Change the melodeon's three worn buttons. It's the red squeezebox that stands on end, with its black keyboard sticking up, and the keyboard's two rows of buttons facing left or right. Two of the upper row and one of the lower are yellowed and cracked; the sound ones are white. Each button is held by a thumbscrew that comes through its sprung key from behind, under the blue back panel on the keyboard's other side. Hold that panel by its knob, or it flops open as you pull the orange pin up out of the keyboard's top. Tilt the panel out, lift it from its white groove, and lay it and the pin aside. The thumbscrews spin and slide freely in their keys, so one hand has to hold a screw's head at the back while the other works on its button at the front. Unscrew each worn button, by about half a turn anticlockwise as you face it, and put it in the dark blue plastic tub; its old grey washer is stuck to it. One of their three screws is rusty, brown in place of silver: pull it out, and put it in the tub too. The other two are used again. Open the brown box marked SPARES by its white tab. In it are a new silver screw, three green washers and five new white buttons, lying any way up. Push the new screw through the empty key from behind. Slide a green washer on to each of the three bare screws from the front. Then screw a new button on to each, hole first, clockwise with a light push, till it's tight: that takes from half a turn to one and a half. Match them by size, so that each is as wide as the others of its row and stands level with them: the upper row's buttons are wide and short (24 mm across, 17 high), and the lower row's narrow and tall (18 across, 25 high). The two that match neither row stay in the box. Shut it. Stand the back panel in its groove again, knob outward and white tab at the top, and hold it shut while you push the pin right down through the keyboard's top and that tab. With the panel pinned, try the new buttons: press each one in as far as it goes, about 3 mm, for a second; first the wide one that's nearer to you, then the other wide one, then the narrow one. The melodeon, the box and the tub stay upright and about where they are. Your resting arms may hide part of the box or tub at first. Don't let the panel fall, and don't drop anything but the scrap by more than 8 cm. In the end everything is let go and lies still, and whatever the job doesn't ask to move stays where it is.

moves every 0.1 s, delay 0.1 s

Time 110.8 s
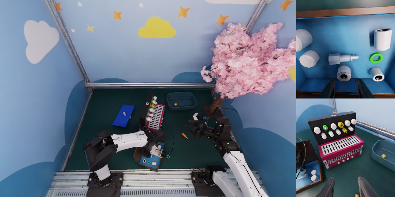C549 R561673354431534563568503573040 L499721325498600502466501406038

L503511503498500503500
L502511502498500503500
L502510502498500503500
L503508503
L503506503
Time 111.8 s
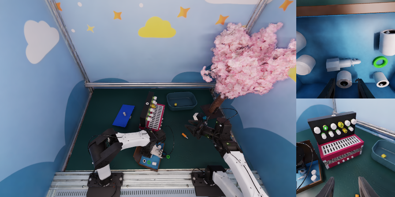C549 R561673354431534563568503573040 L499725326494600500466498406038

L502502501
hold
hold
hold
L500500500500500500462
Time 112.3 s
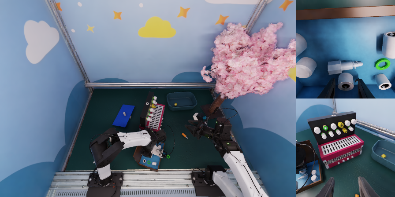C549 R561673354431534563568503573040 L500725326494600500466498406038

L500500500500500500462
L500500500500500500478
L500500500500500500478
L500500500500500500478
R490493491504496504500 L501494500501500498490
R480486483508493508500 L501488500503500495490
R471481475511490512500 L502477500505500492490
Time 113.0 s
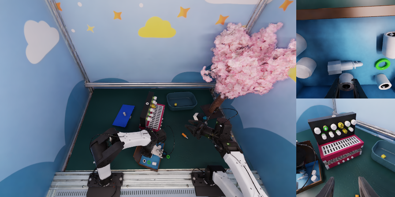C549 R559671352429531564567501574040 L500725326494600500466498406023

R467480472511488514500 L503468500507500488490
R475483480508491512500 L501472499506500490490
R477481482509492512500 L503481496500497493490
R475481481509492513500 L507489494494493496490
R479484483508493511500 L507493493493493497490
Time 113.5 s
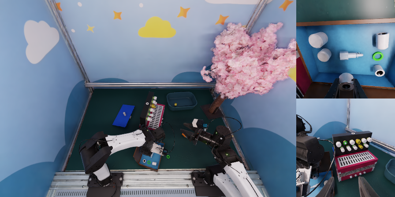C549 R547664342417511554554498584040 L502715327505600505467506406023

R479481483509494512500 L513490494490489496490
R478478483510495513500 L514489492487486496490
R481482485509496511500 L512491492487487497490
R481479485509496513500 L511489491486485496490
R481477485511496514500 L510487489484484496490
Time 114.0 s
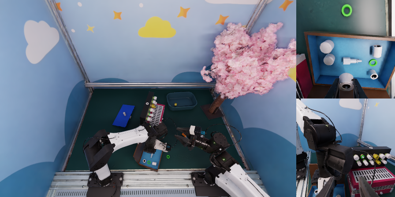C549 R537657333410495543544495590040 L508711326510599496478498402023

R483481487509497512500 L508488490485486496490
R483483490508498511500 L509485491484484495490
R484482494507499511500 L508482489482483495490
R483486499505500509500 L508478490480481494490
R485490504503502506500 L508475491479480493490
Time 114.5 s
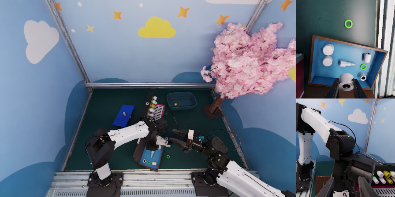C549 R528652327407481533535490593040 L512705326519597482496482402023

R490491508502504505500 L505473490477480493490
R492489507503503504500 L504471490477480493490
R496487505503503505500 L502469490476481492490
R499486503504502504500 L501468490476481491490
R501485501504502504500 L500465491476481491490
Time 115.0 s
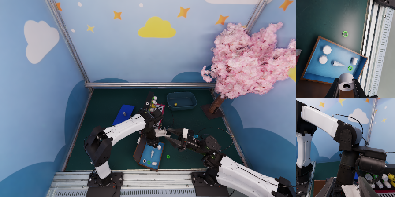C549 R524653329408481535537492593040 L512696327534588467516460410023

R501487500503502504500 L500461492477481490490
R501488500503502504500 L500456492478482489490
R501489500503501503500 L499453492478482488490
R501491501503501503500 L499450492478483487490
R501493501 L499448493478483486490
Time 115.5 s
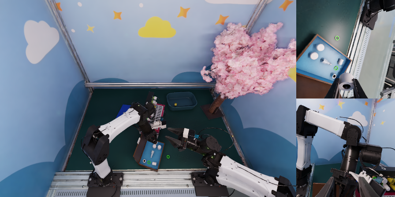C549 R524650329409479535538491592040 L511686328549576457529440426023

R501497501 L500447493478484486490
L500447493478484486490
L502446493478484485490
R499502500 L503445493477485485490
R499502500 L506444494477485485490
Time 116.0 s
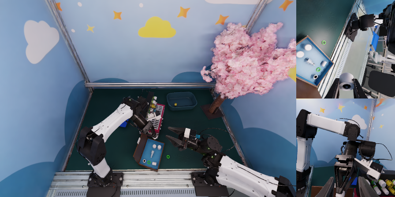C549 R524649329409476535538490592040 L511669330570556455533419452023

L508447495478487485490
L507457493482490488490
L508461494485492489490
L509464496488493489490
L509466497489493489490
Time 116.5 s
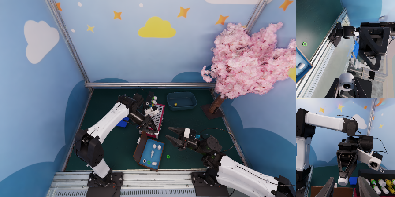C549 R524649330409476535538490592040 L513659330580540455531409473023

L507471497493495490490
L507475496493496491490
L506480495493497492490
L506483495494498493490
L506483494494499493490
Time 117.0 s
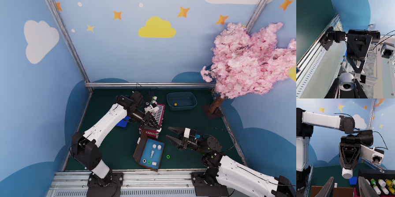C549 R524649330410476535538490592040 L516652331585531458527405484023

L506482493495499493490
L505483492495499493490
L505484492496500494490
L504485492497501494490
L503488491498502495490
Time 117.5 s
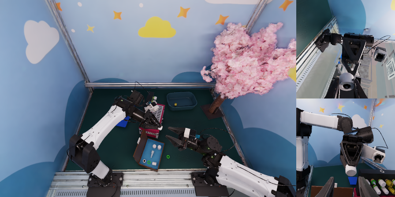C549 R524649330410476535538490592040 L517650332588527460525404490023

L502490491499502495490
L501490490500502495490
L501491490500502495490
L501490489500503495490
L501491491500503496490
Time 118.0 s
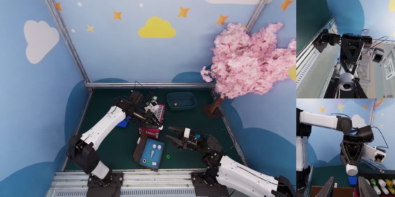C549 R524649330409476535538490592040 L517649332588525460524403491023

L501494495500502497490
L500498498
hold
hold
hold
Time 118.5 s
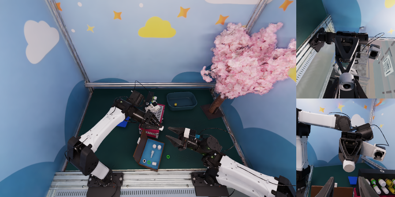C549 R524649330409476535538490592040 L518647330588522458520402491023

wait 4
R499500501
R499500502
R497498503500501501500
R497495503
R495492504501501503500
R494487505503501504500
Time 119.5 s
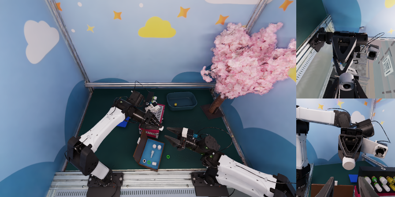C549 R523651331409479536538491592041 L518647330588522458520402491023

R493485504503501505500
R494483503504501505500
R494483502504501505500
R497482502504501505500
R497482502504501505500
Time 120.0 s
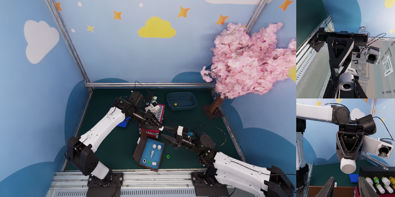C549 R518652333409480537539492592041 L518647330588522458520402491023

R496484502504501504500
R496486502503501504500
R498487501503501504500
R501488501503501504500
R502487500503500503500
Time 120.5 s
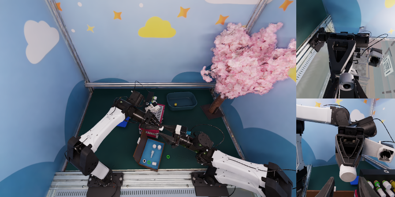C549 R517651334410480537540492592041 L518647330588522458520402491023

R501488499503500503500
R501489499503500503500
R501492499502500502500
R501494500
R501496500
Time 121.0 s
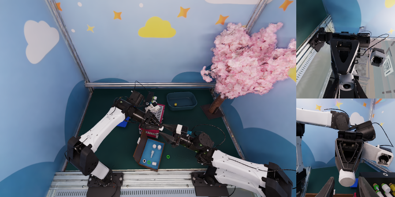C549 R517648334410477537540491591041 L518647330588522458520402491023

R501498500
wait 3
R500500498
R501499498501500501500
R501498498
R501499498
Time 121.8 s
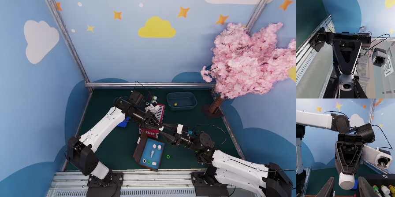C549 R517647333410476537540491591041 L518647330588522458520402491023

R501500499
hold
R500503500
R499503500
R499503500
R499503500
